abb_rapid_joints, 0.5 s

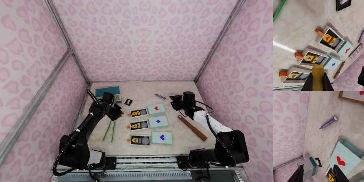R joints 8 79 48 -5 -13 80, 398 -212 159, 75 33 -58, -52 -24 -82, 48. L joints -11 79 61 -49 25 -64, 287 174 145, 25 -47 -85, 67 -54 50, 16. Camera -112 66 893, 64 0 -77, -1 -100 0
T_ROB_R: MoveAbsJ [7.9,79.4,48.4,-4.9,-13.2,80.0], vmax, fine, tool0;
T_ROB_R: g_MoveTo 48.0;
T_ROB_L: MoveAbsJ [-11.5,78.7,60.5,-49.3,24.6,-64.1], vmax, fine, tool0;
T_ROB_L: g_MoveTo 16.1;

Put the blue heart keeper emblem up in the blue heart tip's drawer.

T_ROB_R: MoveAbsJ [17.7,81.3,43.4,16.2,-13.8,76.3], vmax, fine, tool0;
T_ROB_R: g_MoveTo 48.7;
T_ROB_L: MoveAbsJ [-6.4,76.5,63.0,-49.6,42.1,-71.1], vmax, fine, tool0;
T_ROB_L: g_MoveTo 0.0;
